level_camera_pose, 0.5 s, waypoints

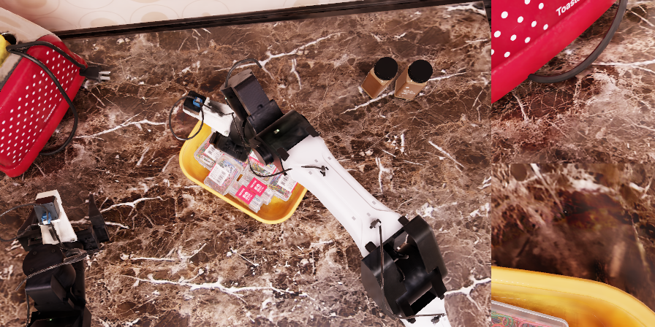R -53 892 266, -50 82 27, 41 -5 91, 40. L -330 870 111, -26 46 85, 97 12 22, 89. Camera 951, -1 98 22, 100 1 0
R487723316450582527541495591040 L417717278474546585597512522089

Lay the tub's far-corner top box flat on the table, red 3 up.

R487724316451583526540495591037
